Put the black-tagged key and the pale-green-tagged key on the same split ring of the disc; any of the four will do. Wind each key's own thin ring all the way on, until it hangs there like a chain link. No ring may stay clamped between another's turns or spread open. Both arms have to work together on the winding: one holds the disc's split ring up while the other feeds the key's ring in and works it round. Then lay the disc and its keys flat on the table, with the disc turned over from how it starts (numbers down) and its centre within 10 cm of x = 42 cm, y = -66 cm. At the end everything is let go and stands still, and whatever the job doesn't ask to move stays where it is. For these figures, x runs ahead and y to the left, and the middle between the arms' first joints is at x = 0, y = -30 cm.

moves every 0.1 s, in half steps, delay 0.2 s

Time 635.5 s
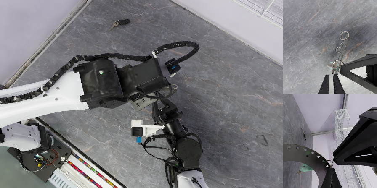C574 R511652293457490590516401497002 L506648296532589532549514414006

L519488506531506448500
L520486507531506448500
L521482509533506446500
L524476509533506444500
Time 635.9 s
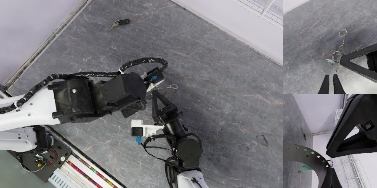C574 R511652293457490590516401497002 L502651294550577540549513414006

L523474508533506444500
L523474508535506442500
L523470508533506441500
L523466508533506441500
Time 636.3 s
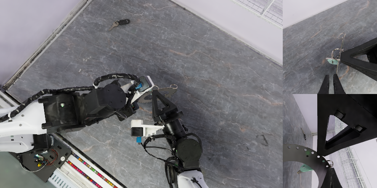C574 R511652293457490590516401497002 L501654294565560546548514414006

L522460506534506438500
L520454507533506436500
L518454507534508435500
L516456505533508436500
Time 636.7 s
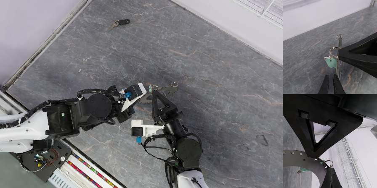C574 R511652293457490590516401497002 L502657294577539550548515414006

L512450506534508435500
L511440505534508431500
L507426502532510435500
L500418500525508447500
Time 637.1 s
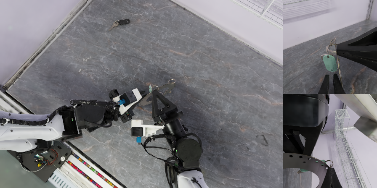C574 R511652293457490590516401497002 L504662295584520551548516414006

L495416496520506456500
L491428491515504467500
L490458493510504480500
L491476494506504488500
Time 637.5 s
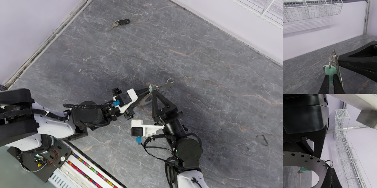C574 R511652293457490590516401497002 L506657296587499549549514414006

L491486494506502491500
L492490496504502495500
L494494499
L497494500
